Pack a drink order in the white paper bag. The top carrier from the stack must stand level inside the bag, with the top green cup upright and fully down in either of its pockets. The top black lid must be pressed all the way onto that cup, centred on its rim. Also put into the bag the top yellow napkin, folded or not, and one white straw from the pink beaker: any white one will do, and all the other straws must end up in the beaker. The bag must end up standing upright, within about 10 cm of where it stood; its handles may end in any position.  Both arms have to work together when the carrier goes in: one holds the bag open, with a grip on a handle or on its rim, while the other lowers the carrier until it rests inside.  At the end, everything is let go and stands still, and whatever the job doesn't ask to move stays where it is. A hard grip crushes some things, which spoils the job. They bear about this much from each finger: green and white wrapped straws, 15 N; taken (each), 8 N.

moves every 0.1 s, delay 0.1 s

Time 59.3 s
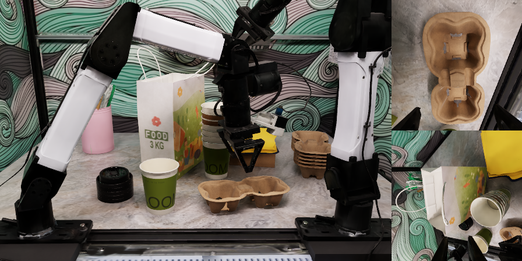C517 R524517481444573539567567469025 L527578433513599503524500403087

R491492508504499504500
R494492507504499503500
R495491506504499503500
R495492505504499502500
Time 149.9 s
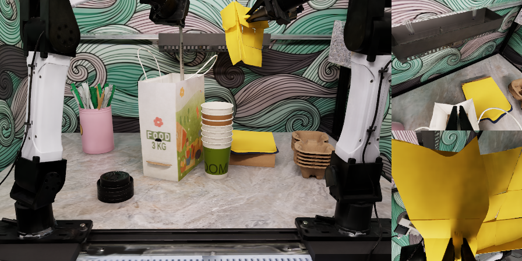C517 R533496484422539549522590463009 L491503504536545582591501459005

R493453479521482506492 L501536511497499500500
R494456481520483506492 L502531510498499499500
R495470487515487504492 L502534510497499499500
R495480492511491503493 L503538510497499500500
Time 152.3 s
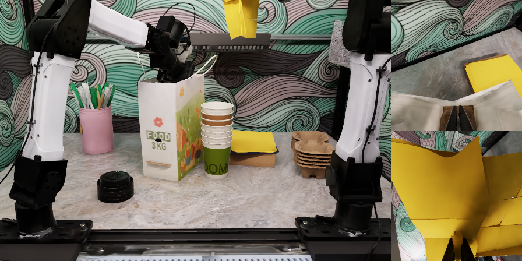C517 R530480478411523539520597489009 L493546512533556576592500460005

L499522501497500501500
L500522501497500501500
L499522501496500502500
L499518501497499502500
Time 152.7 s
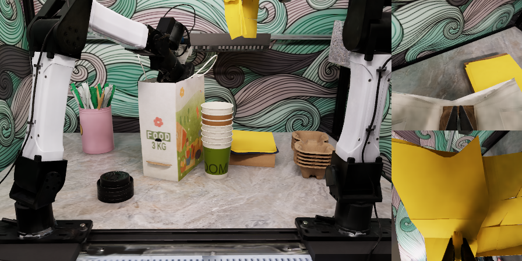C517 R531480478411523539520597488009 L494548512532557575592500460005

L499512501
L499505500
hold
hold
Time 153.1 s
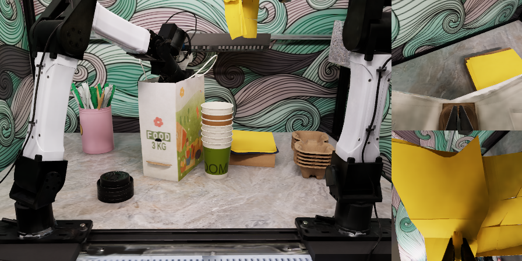C517 R531480478411523539520597488009 L493551512532559574592500460005

hold
hold
L500500500500500500518
L500500500500500500518
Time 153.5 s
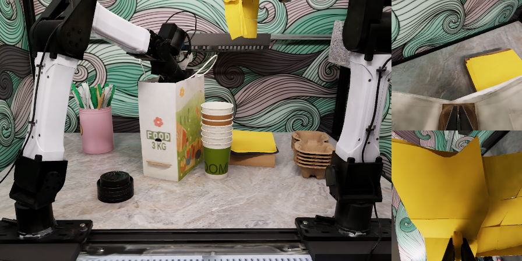C517 R531480478411523539520597488009 L493551512532559574592500461009

L500500500500500500510
hold
hold
hold
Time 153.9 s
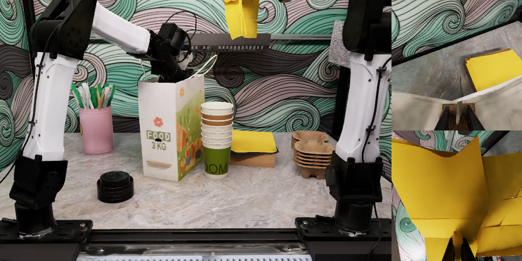C517 R531480478411523539520597488009 L493551512532559574592500461022

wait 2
L497486494
L495472489
L494470488
L493454484
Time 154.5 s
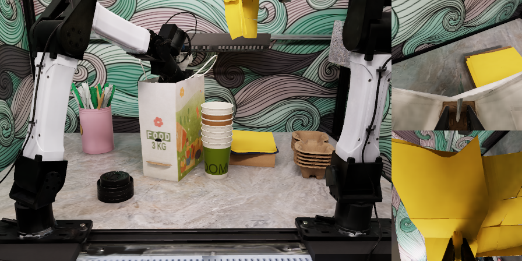C517 R531480478411523539520597488009 L493552511531561573592500461022

L492441481503501498500
L493443482504501498500
L490445476504502497500
L488452471503503498500
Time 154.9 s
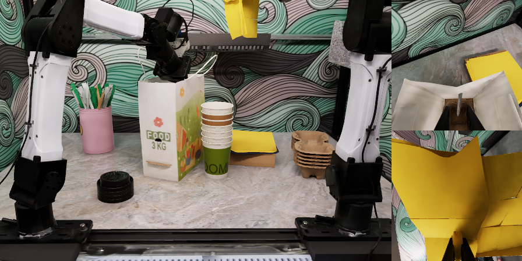C517 R531480478411523539520597489009 L491539508532559574592500461022

L485454466503503499500
L489463472503503499500
L488465471503504499500
L487468469502506499500
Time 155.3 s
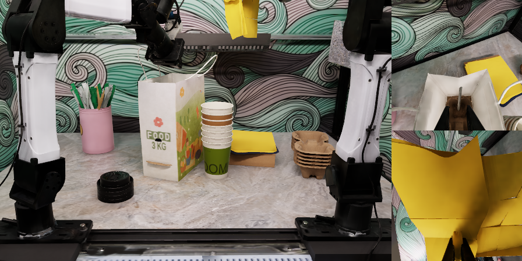C517 R531480478411523539520597489009 L487527501534555576592499460022

L484467464502507500500
L487471468502506500500
L482473468503507500500
L477477468503508500500
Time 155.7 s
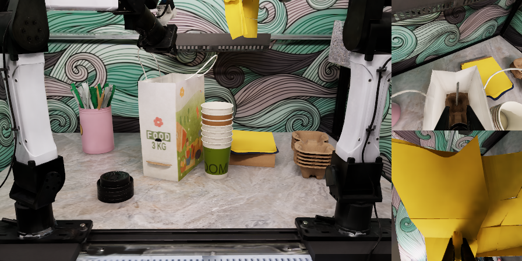C517 R531480478411523539520597489009 L483518493538552576590498456022

L472478465503509500500
L478479470503509500500
R490501503 L478481469504511499500
R479501506 L475486469503513499500
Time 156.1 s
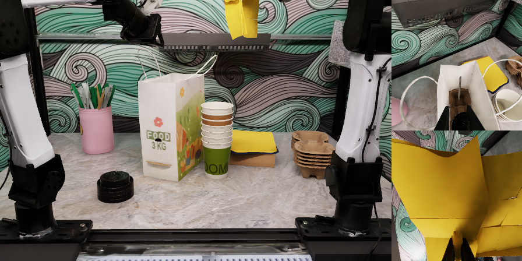C517 R531480478411523540520597488009 L475512486543548576587498452022

R471501510501500501492 L469490466502514500500
R476501511 L478488470503513500500
R477502515 L481488468504515499500
R475502518501503501492 L479491467503516499500
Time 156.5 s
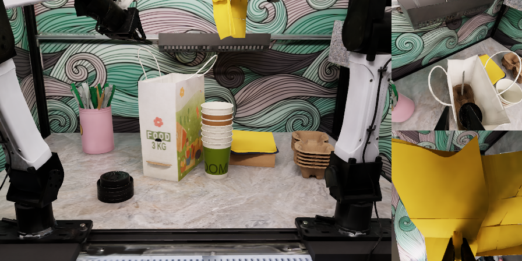C517 R523480478410523538520597489009 L464509481548546575585498447022

R468503519 L472493465503517498500
R474506520 L481492468503515499500
R475508523499503500492 L486492465504517498500
R474505522500503501492 L485492464504519498500
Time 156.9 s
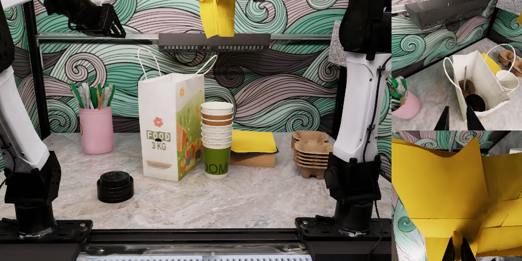C517 R514481480410522538519597489009 L453507474555542572580498439022

R468502520 L477492462504519498500
R474500517 L486492466503517498500
R471498519502503501492 L503490470503516498500
R469498519502503501492 L514489477504514498500
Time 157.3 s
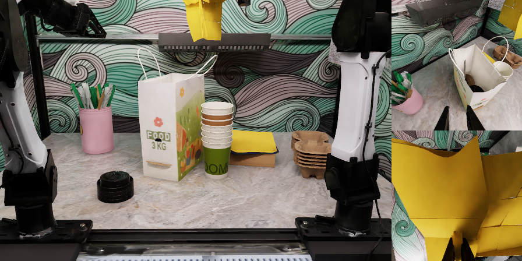C517 R505482483410522538519597488009 L443507469561541568575497434022

R466498519502502501492 L513491483503510499500
R475501517 L510492487503508499500
R480502516501503501492 L508492488502506499500
R483501514502503501492 L507492489502505499500
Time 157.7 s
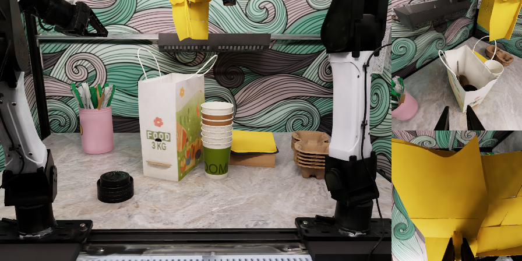C517 R497482486410522538519598489009 L445506467566540564570497429022

R481499513502502501493 L505493491502503500500
R481499513 L504494493
R484501513 L502496495
R485503512 L501497498
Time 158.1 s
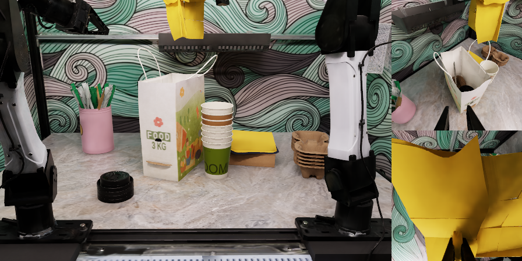C517 R493481487410521539518598490009 L446505465567539563569498427022

R486502511
R485501511
R486502510
R489503509
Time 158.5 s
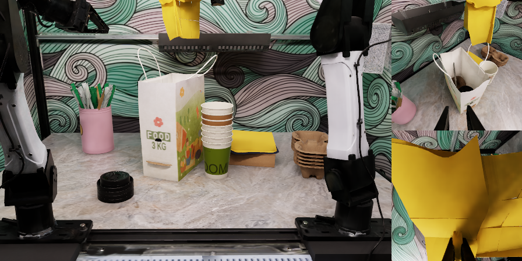C517 R490481488410521539518598490009 L446504465568538563569499427022

R491504509
R493504508
R493504508
R493504507
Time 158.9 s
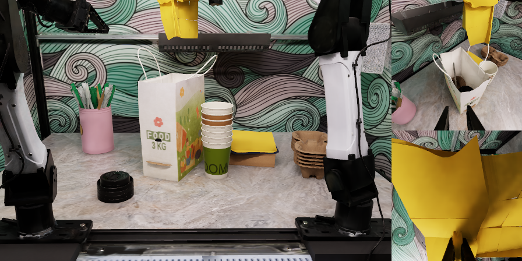C517 R490481488410521539518598490009 L446504465568538563568499427022

R493504507
R494504506
R497502505
R499499502
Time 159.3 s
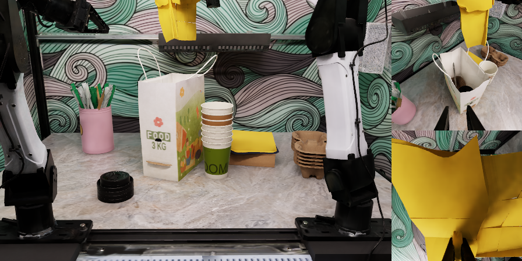C517 R488483490411521539519598489009 L446504465568538563568499427022

R500497500
R500497500
R500498499
hold
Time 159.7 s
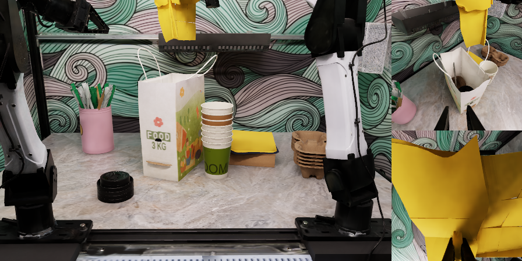C517 R488482490411521540518598490009 L446504465567539563569499427022

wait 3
R500517500498500495492
R500532500495500491492
R500532500495500491492
R500542500494500487492
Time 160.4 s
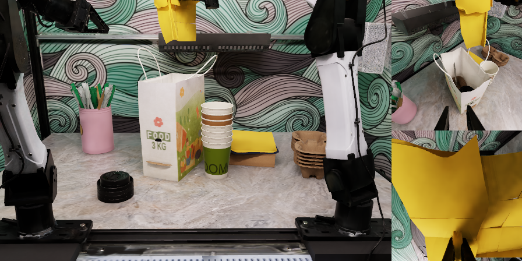C517 R487486490411524540521597488009 L446504465567538563569499427022

R501546500494500485492
R501546501494499485492
R501554503492499483492
R501559504491500482492
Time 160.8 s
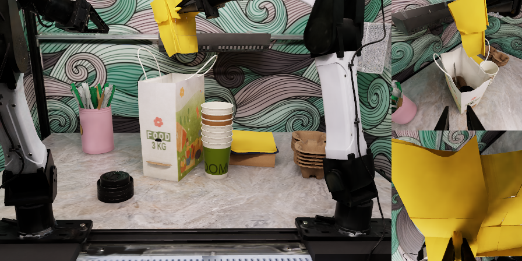C517 R487493490414533539530594485009 L446504465567538563569499427022

R501559503491500482492
R502560502491499481492
R502561502491499480492
R503558502491499481492
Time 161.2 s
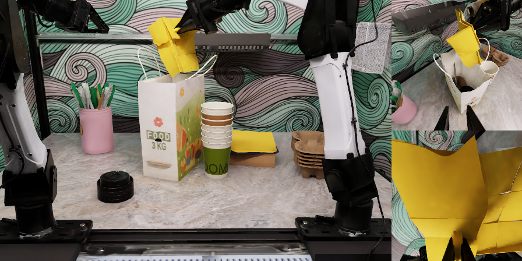C517 R486509492421550536545587478009 L446504465567538563569499427022

R502557502491499480492
R503549501492499481493
R503543500493499482492
R505532497494499486492
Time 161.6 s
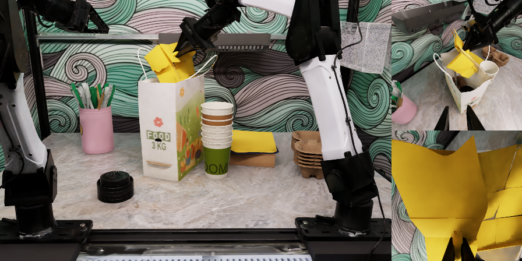C517 R485524494430565531558576472009 L446504465567539563569499427022

R506529496494499487492
R506526496494499489492
R505525497495499489493
R504526497494499490493
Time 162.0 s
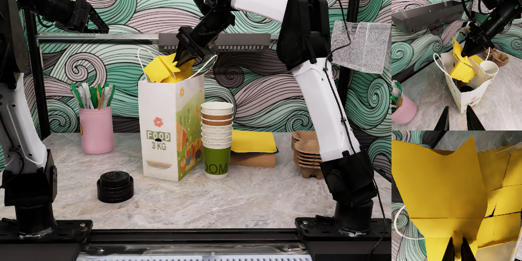C517 R485529494436571529564571470009 L446504465567539563569499427022

R504524496495499490492
R505521496495499491492
R505519496496499492492
R505518496496499492492
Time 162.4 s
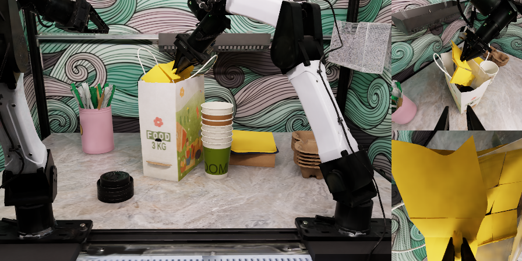C517 R485534495440576527568565468009 L446504465567539563569499427022

R505519496495499492492
R504516496496499493492
R505514495496499495493
R506512494496499495492
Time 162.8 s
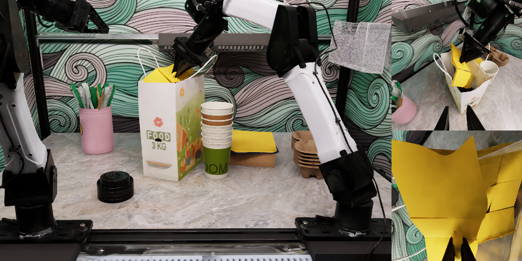C517 R484536495443578527570563467009 L446504465567539563569499427022

R505510495497498496492
R505510495497498496492
R505510495497499496492
R505509496497499497493
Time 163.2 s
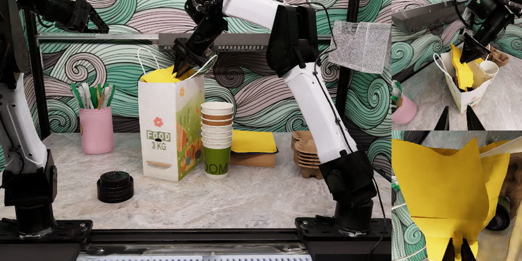C517 R485537495444579526571562467009 L446504465567539563569499427022

R503508497497499497492
R502506498
R501504499
R501500500
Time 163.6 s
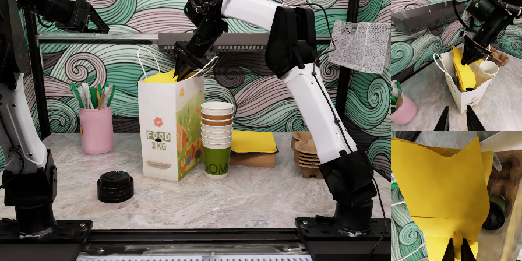C517 R486539494446581523573559466009 L446504465567539563569499427022

R500496500
R500495501
R500495501
R500495501
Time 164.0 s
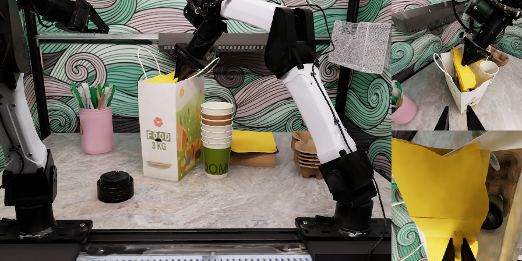C517 R486540494446582522574558465009 L446504465567539563569499427022

R500496501
R500497500
R500497500
R500497500
R500497500
R500497500501500501519
R500498500501500501518
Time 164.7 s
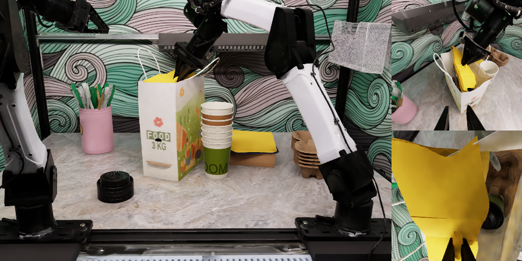C517 R486539494446581523574558466011 L446504465567539563569499427022

R500498500501500501515
hold
R501497499
R501496499
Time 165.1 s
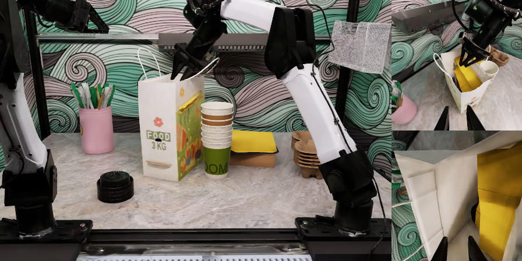C517 R485540494446581523574558466026 L446504465567539563569499427022

R501495499
R501496499
R500498499
hold
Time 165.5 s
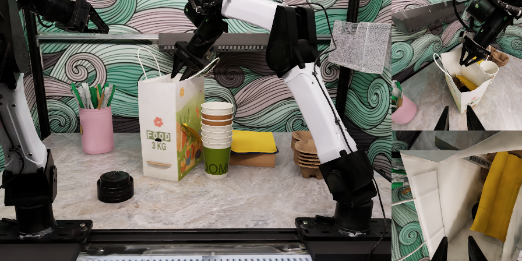C517 R486539494445580524573560467026 L446504465567539563569499427022

R500485498502500506500
R502469498505501512500
R502453495507500517500
R501440496510500521500
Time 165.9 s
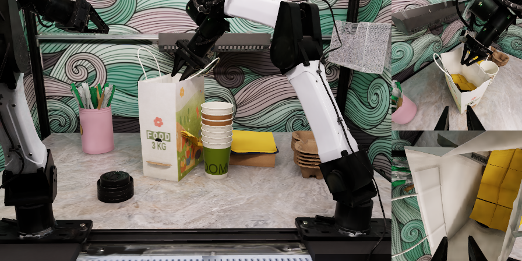C517 R486536492442578525571563468026 L446504465567539563569499427022

R508438494509501522500
R514443490508500521500
R525451483505500517500
R534454478504499514500
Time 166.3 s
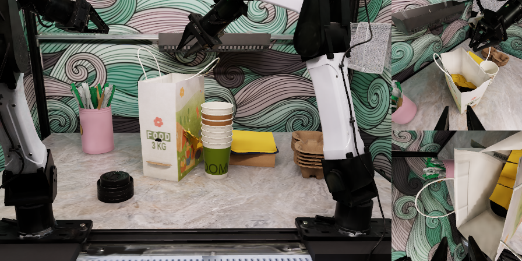C517 R491517488429563533557578474026 L446504465567539563569499427022

R540457473503499511500
R543460470502498509500
R544464468501497508500
R544470466500496506500
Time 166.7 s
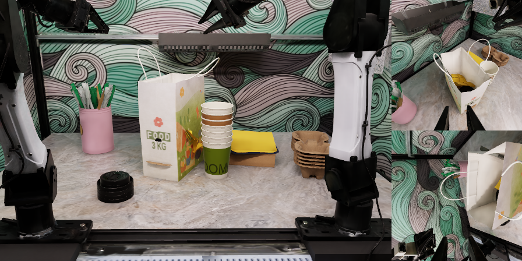C517 R506501481423551539546586479026 L446504465567539563569499427022

R528486475497496503500
R511499485496495501500
R498507494495495500500
R496507500496496500500
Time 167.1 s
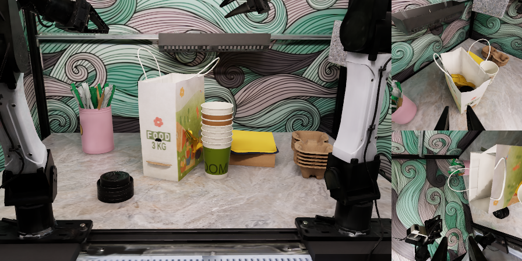C517 R517493473421547539542588480026 L446504465567539563569499427022

R495506501497497500500
R495506503497498500500
R496505503
R497504504
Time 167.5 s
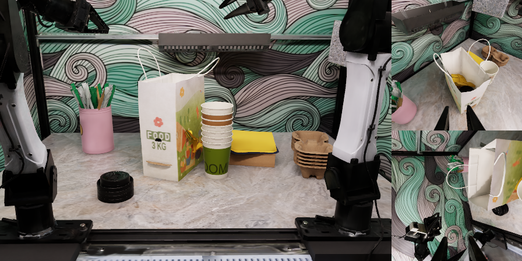C517 R516495473420548536543588479026 L446504465567539563569499427022

R499502502
hold
hold
hold
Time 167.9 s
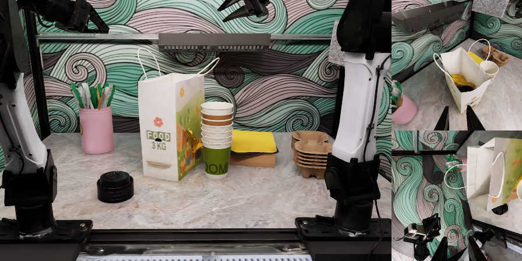C517 R515495474420548535543588478026 L446504465567539563569499427022

hold
hold
hold
hold
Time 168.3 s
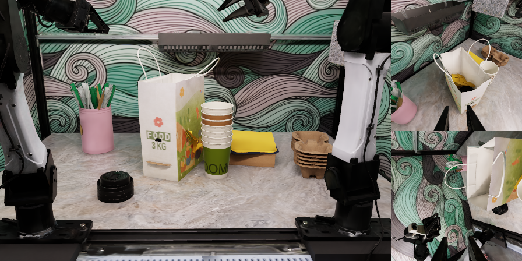C517 R515495474420548535543588478026 L446504465567539563569499427022

hold
hold
hold
hold
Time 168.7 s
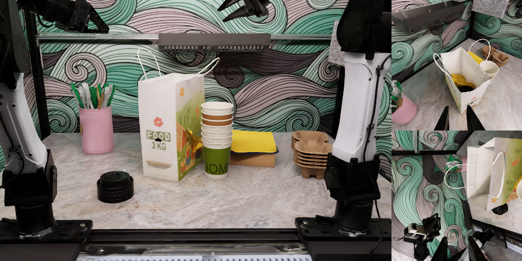C517 R515495474420548535543588478026 L446504465567539563569499427022

hold
hold
hold
hold
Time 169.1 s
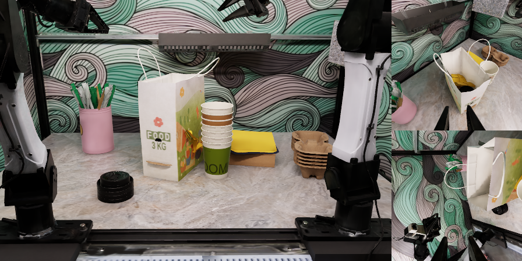C517 R515495474420548535543588478026 L446504465567539563569499427022

done
